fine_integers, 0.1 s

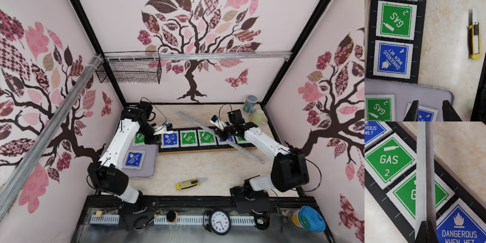R 329 -182 138, 45 44 -78, 71 -70 2, 2. L 256 153 230, 0 -38 -93, -100 -5 2, 31. Camera -148 54 902, 61 -4 -79, -10 -99 -3
32914,-18214,13798,-25402,-10703,-9028,231,25600,15339,22967,20579,-19458,3789,3052

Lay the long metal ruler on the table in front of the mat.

28402,-14675,13931,-22363,-14367,-8047,0,31340,12132,21559,18617,-18836,5863,3016
